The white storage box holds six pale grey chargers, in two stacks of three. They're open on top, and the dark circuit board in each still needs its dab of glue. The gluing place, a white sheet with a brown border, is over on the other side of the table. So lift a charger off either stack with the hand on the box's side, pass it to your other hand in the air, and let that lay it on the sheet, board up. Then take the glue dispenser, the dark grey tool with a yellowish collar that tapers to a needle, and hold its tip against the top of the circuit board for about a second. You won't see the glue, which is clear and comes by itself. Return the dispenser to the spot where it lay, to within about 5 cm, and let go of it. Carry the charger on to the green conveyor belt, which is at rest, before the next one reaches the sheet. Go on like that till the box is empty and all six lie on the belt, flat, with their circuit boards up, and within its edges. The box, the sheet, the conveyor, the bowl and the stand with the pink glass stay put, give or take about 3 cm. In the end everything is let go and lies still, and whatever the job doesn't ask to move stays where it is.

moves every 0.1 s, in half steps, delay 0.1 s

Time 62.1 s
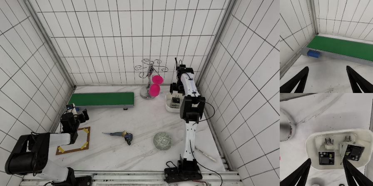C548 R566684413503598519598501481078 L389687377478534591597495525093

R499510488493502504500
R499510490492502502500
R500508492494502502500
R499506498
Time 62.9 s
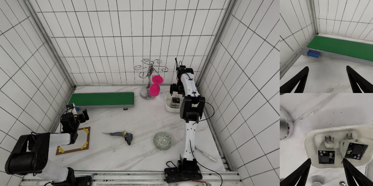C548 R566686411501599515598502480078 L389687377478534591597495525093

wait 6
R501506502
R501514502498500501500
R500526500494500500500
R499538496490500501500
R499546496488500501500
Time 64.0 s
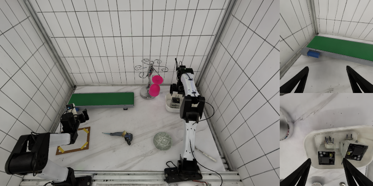C548 R566687412501599515598502480078 L389687377478534591597495525093

R498546494488500501500
R498542494488500501500
R498538494490500501500
R498532494490500501500
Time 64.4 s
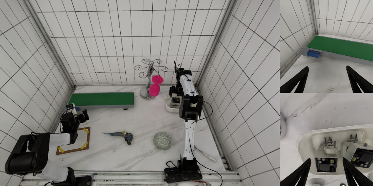C548 R566693411501599510598501480078 L389687377478534591597495525093

R498528494492500500500
R498518494494500502500
R498512492
R498508494496500501494
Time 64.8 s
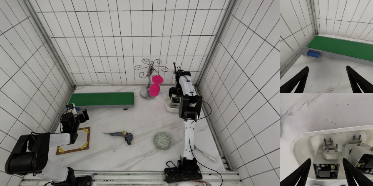C548 R566697412501600508598501480078 L389687377478534591597495525093

R498508494496500501494
R498508494496500501493
R498508492496500501495
R498508494496500501474
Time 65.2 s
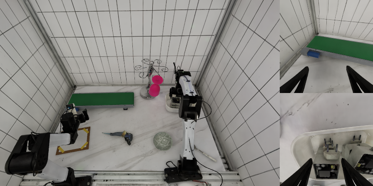C548 R566697412500600508598501480070 L389687377478534591597495525093

R498510494496500499476
R500510494496500499487
R500508494496500499487
R500494494499500498487
R501482496502500499490
R499460496508500498490 L515498496500504500484
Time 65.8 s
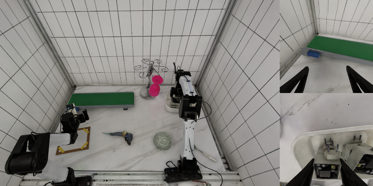C548 R566697412500600508598502480059 L389687377478534591597495525093

R499438498512500499490 L529496494500506500484
R495418466516506498490 L570490481499516502491
R488396433518510497490 L602482472501522504500
R474400387514516498490 L630474461501528504500
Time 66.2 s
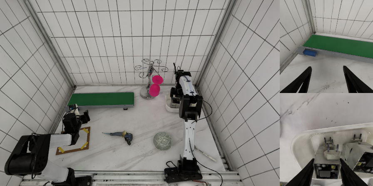C548 R565696408500600506598501479059 L396687375484535592598495519078

R463410379516520498490 L639476456501530504500
R435436373510522499490 L639484448497528505500
R411460383508520498490 L636490445497528505500
R383474411510518497490 L633496441495526505500
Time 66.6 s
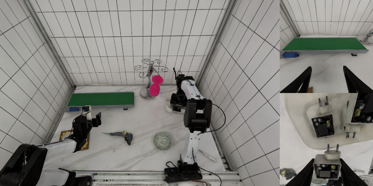C548 R559688384500600502595501469059 L422682369504533594600497497078

R367478428510518497490 L629498440495524505500
R354478458512518499490 L625498440495524505500
R348478475514518498490 L621492443497522505500
R345480492514516498490 L610482454501518504500
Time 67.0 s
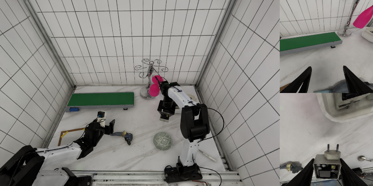C548 R536688370501600500594499467059 L447684357523537590597500475078

R343484503514516498490 L600478463502516501500
R342486513512514499490 L577488471502510501500
R343490511510514497490 L562496475501508502500
R356488505508512498490 L540494487
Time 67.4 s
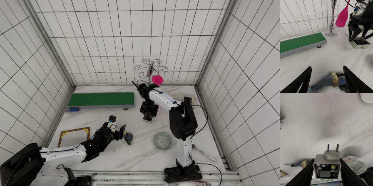C548 R508689370501600503594500465059 L464682349535537586592502462078

R368484502508512498490 L528490495500500500500
R396482499505510497490 L513488503
R419480499505510497490 L506490507
R451480496505508495490 L502492508
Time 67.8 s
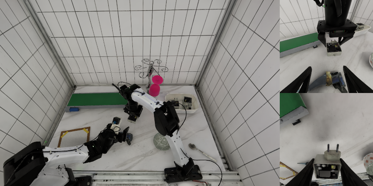C548 R485690371500600504593502463059 L468682347537537585591503459078

R474482495505506495490 L502492508
R493480496505504495490 L504490507
R499478498505502495490 L504490507
R502478499507500496490 L503492505
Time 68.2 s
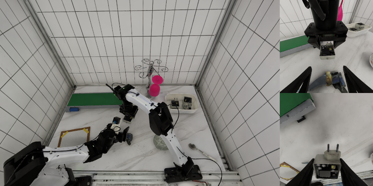C548 R479691370501600503592500460059 L468682347537538585591503460078

R501478502507498496490 L501496502
R502480501507498496490
R500480500508498498490
R498482501506498498490
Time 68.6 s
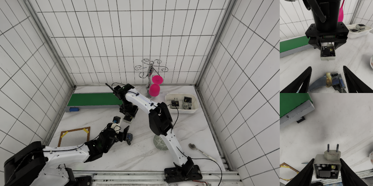C548 R479690370502600504591499460059 L468681348535537586592502461078

R498486501
R501486502
R501490504
R502494501
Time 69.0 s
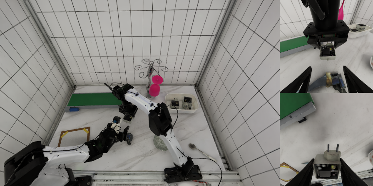C548 R479689370503600505592499460059 L468681348535537586592502461078

R501494502
R501494502
R501494502
R500494500
R500494500
R500496500
R500496500
R500496500
R500496500
R500496500
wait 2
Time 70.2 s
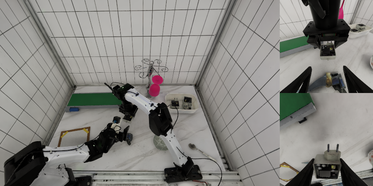C548 R479688370503600506592499460059 L468681348535537586592502461078

hold
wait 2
L506506513
L513510524
L522520544502498499500
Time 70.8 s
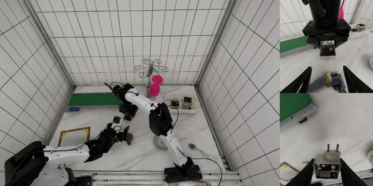C548 R479688370503600506592500460059 L469682348535538586592503461078

L528524559
L525518562
L523508554505500495500
L517498541507502494500
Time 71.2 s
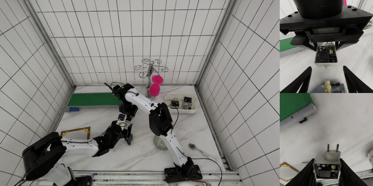C548 R479688370503600506592500460059 L473688356533540586593504462078

L515494533505502495500
L508496521
L502498514
L498498509503502497494
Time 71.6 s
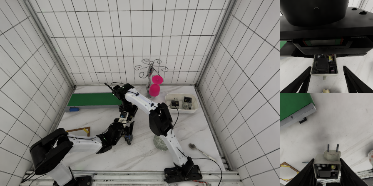C548 R479688370503600506592500460059 L476688360534538586593503462078

L496500507502500499494
L496502507502500499493
L496502507
L498502507502500499474
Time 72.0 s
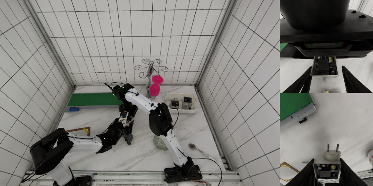C548 R479688370503600506592500460059 L476687360534537586593502462070

L499502502500502500476
L502500499500502500486
L502500499500502500486
R498500501501500502522 L502500499499502498486
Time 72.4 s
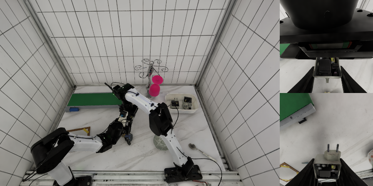C548 R480688370503600506592499460059 L475687361533537587593503463059

R498498501501500502522
R498496501500500500517 L501500498
R501494502 L498498499
R502482508505500503500 L492500492
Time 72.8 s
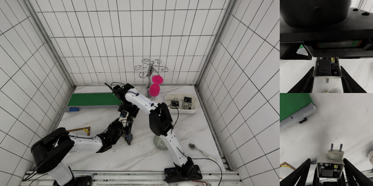C548 R479688370503600506592500460079 L476688361536538586592502461059

R506470513508500506500 L490502484
R508452523513500511500 L486504477
R510438528517498516500 L486498473
R511444526518490514500 L479488477505496497490
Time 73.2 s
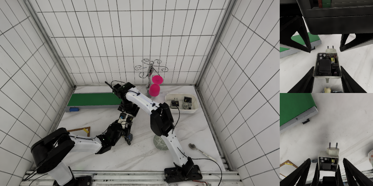C548 R479684371499600509592504460079 L474691359535540585592503461059

R512458522517482508500 L475478478507496494490
R509478510516468498500 L447468496509496494490
R506494507516458491500 L422464511508498492490
R507502502517450485500 L392464523509500494490
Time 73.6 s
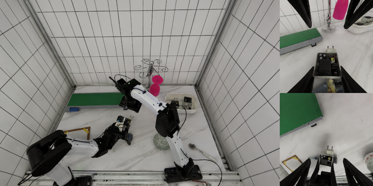C548 R481676373493598516594512468079 L468693355535541585592504461059

R504500501518446483500 L379464526507504494490
R498498499522442482500 L380468516507510494490
R495498495522440482500 L386472506507514496490
R491504488524438487492 L393484487505520497490
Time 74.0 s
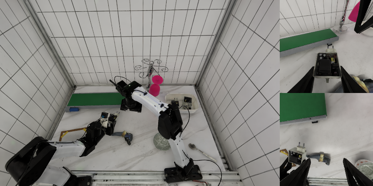C548 R482677371494598519599507492079 L444690361530539587594502467059

R484510486525436493492 L399490478504522499490
R476516480527434501495 L405498463502524499490
R463518479529434509500 L411504454500526500490
R453518478529434515500 L419512439499526498490
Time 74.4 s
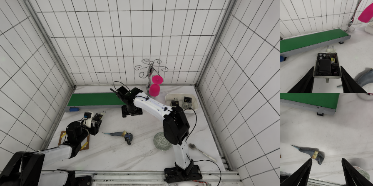C548 R482680365491597524597503523072 L421688360529536588595502468059

R445518480527434517500 L426518431498528499490
R439516479526434520500 L434522423498528499490
R437516475527432522500 L437522420499530496490
R438516471527432522500 L445532418499530496490
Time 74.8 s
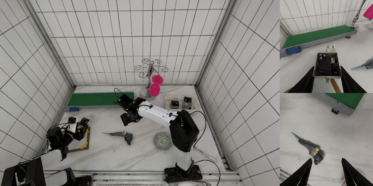C548 R479685359478594528586505552072 L400691352529537588595503468059

R438514469525432522500 L453538419498532494490
R436512470525432524500 L480548441500532494490
R435512468525432524500 L499548459505530495490
R439524465523434523500 L522544475509526494490
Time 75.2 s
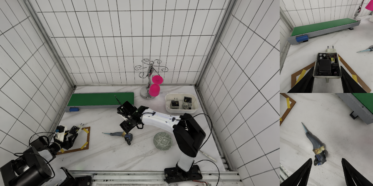C548 R474690352463590525565505576072 L386699342532540586593501464059

R439532465523436523500 L525534485509520494490
R446530477518452520500 L519518495512514497490
R456526489515468517500 L518512497512510497490
R461508502512480515500 L517508495509508495490
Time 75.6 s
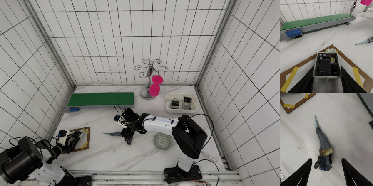C548 R470696345452586520544503590072 L387707340538540583591501458059

R468506504509488510500 L519504495506508492490
R476506502504490507500 L517498495506508492519
R479508499502492506500 L519494495506506490519
R483512498501494504500 L519494493503506489515
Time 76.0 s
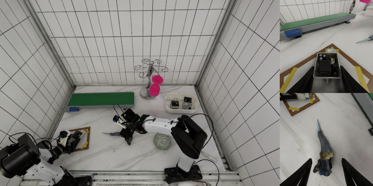C548 R468696346448583521539501592072 L387708340538539584590504457069

R485512498 L518496491501504487500
R489514497 L520500490496504486500
R493512496 L520500488496504486500
R497506497 L520502488496504486500
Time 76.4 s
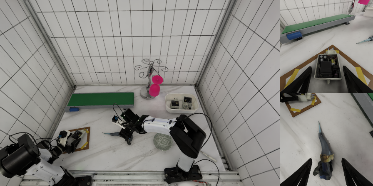C548 R466697346446582521537501593072 L387707341539537584590506456077

R498502501 L516502491495502489500
L511502493496502493500
L505502497
hold
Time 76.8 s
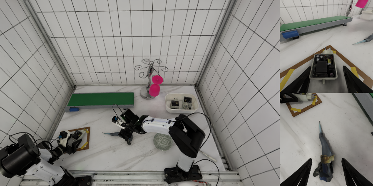C548 R465697346446581520537502593072 L389708339542536583589500455077

hold
hold
hold
hold
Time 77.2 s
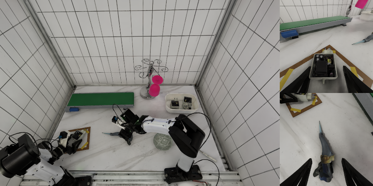C548 R465697346446582520537502593072 L390708339543536583589499455077

L497498503
L497498503
R497510503499496498500 L494492500501500504510
R492522508499494498500 L489488499499500504510
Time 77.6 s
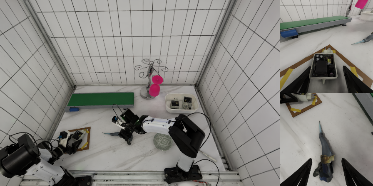C548 R465697346446582520537502593072 L390708339543536583589498454079

R490540509500492500500 L479478491496500507506
R489548511501494502500 L471472483492500508500
R490542511503496505500 L471476468488500507500
R494538508503498505500 L479486454481502505500
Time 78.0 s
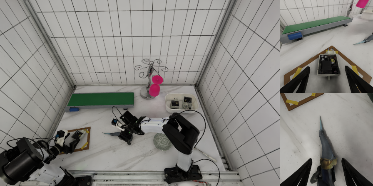C548 R464705345447583516533502594072 L385703339540538583589503455087

R494526510503500505500 L494500448480502501500
R493514512503500505500 L501508450479504499500
R493504512503500505500 L509512462484504500500
R496500509 L508512477488504501500
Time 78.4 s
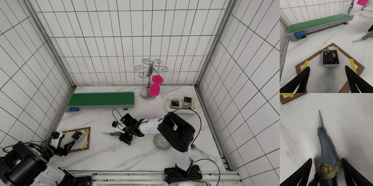C548 R464710345447583516532502595072 L382700333539543581589503455087

R500500506501500504493 L507512486490504503500
R502500506501502502493 L500510492492502502500
R503502505501502502492 L497508495495500503500
R503502505501502502495 L493508496495498503500
